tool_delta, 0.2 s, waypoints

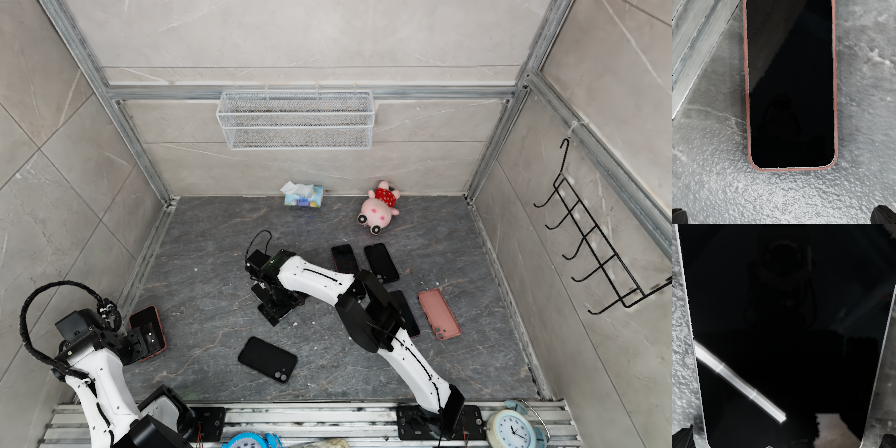R -140 868 398, -5 100 5, 70 0 71, 85. L -492 797 261, -21 91 36, 86 0 51, 91. Camera 888, 0 77 64, 100 0 0

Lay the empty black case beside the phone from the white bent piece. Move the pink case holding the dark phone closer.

R493487462502503495506 L500500500500500500501
